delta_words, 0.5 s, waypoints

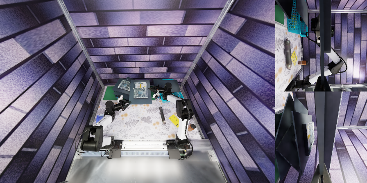R 118 676 577, -98 -1 18, 1 -100 1, 3. L -84 672 404, 93 -1 37, -1 -100 0, 3. Camera 920, -1 78 63, 100 2 0

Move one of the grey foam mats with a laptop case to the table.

R right 1 up 3 tipaway 0 close 3 L down 1 tipaway 0 close 3
